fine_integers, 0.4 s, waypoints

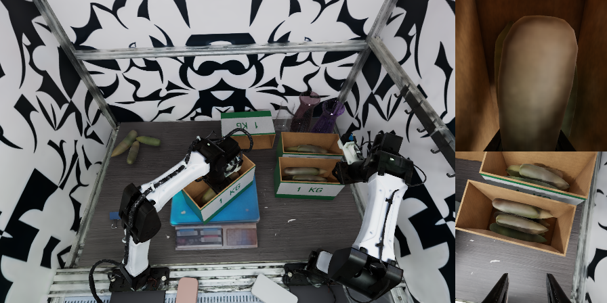R 267 -385 271, 48 8 -87, 17 -99 0, 36. L 277 23 159, 4 -5 -100, -77 -64 0, 40. Camera -117 -9 959, 57 -1 -82, -3 -100 -1
26672,-38500,27130,-29876,-2497,-7824,3573,27730,2285,15948,28228,-13155,927,3983

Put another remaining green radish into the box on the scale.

26667,-38503,27104,-29876,-2494,-7822,3610,27344,2563,15638,28325,-13231,575,5242
